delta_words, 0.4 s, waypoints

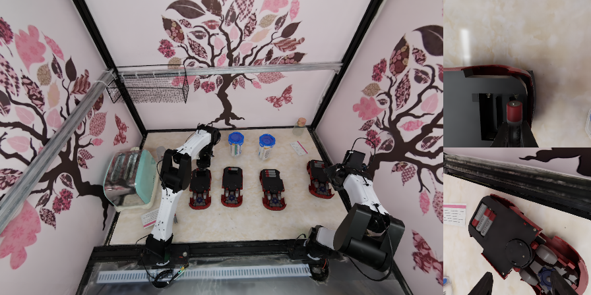R 494 730 436, 26 82 50, 36 40 -84, 54. L -128 782 532, -27 96 -10, -2 10 99, 13. Camera 860, -2 76 65, 100 3 0

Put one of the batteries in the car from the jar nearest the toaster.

R right 0 open 1 L left 1 down 5 near 1 tipaway 0 close 13
